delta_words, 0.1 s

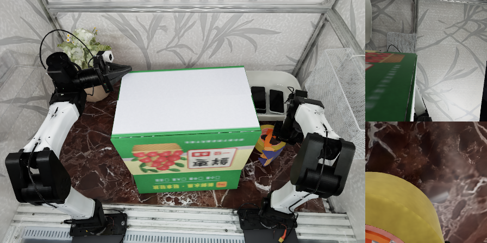R 376 782 421, 10 99 5, 91 -7 -41, 23. L -188 480 527, 96 -3 29, -5 -100 8, 0. Camera 878, -2 83 56, 100 3 0

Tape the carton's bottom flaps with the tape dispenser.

R right 3 down 31 near 11 tipnear 1 ccw 1 tipleft 2 close 16 L left 2 down 14 near 6 cw 4 tipleft 1
